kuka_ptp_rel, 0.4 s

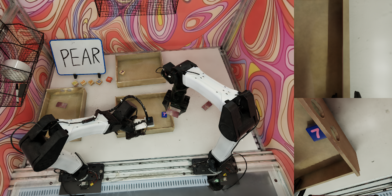R joints 32 100 84 -82 -10 57, 230 -131 134, -19 9 -98, -45 -89 1, 58. L joints -48 87 39 -13 21 34, 169 21 38, 2 -57 -82, -100 -5 1, 15. Camera -136 -4 870, 51 -1 -86, -5 -100 -2

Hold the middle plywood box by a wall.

R: PTP_REL {A1 -0.03, A2 0.22, A3 0.18, A4 -0.03, A5 0.00, A6 0.00}
R: GRIP(17.0)
L: PTP_REL {A1 -0.14, A2 -0.08, A3 -0.06, A4 0.03, A5 -0.07, A6 -0.13}
L: GRIP(14.5)
